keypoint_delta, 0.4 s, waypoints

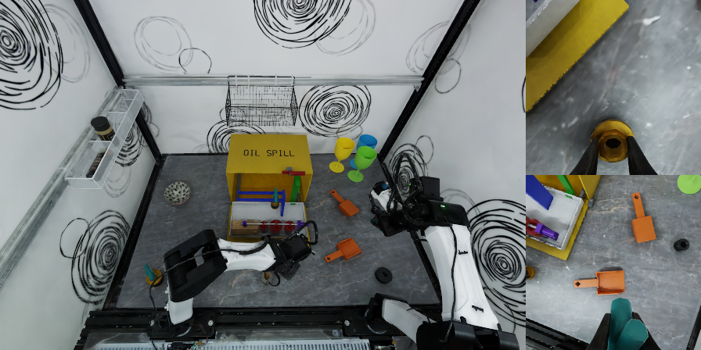R 372 671 367, -17 89 43, 93 0 36, 21. L 99 875 300, 24 94 24, 71 0 -70, 26. Camera 901, 1 77 64, 100 -1 0

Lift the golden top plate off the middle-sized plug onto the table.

R500500500511500505488500496 L499504500489500508508500489
